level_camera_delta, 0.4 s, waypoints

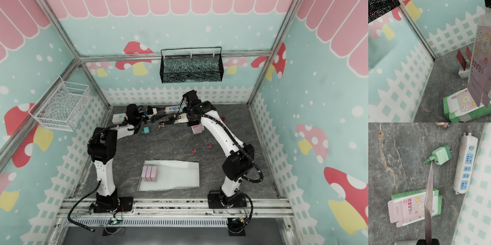R 0 672 534, -26 84 48, -21 -54 82, 4. L -143 714 620, 97 -2 25, 22 54 -81, 34. Camera 922, -2 80 60, 100 2 0

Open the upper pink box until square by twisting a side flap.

R500500500500500500497 L529553471505503499499
